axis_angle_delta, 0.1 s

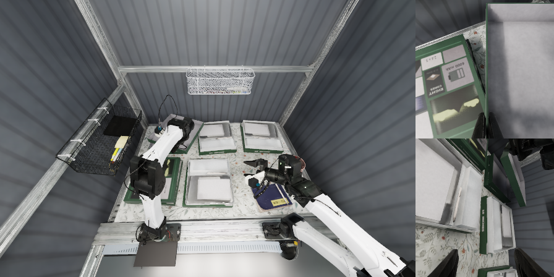R 235 -123 214, 49 75 -44, 61 6 79, 61. L 392 293 188, 19 60 -77, 93 -37 -6, 2. Camera -46 68 798, 63 0 -78, -1 -100 -1

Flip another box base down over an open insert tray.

right position: 0.5 -0.1 1.7; rotation: 0.14 -0.98 0.14 17.7; gripper: 6.2
left position: 2.6 -2.8 2.4; rotation: -0.01 -0.27 -0.96 18.6; gripper: 0.0
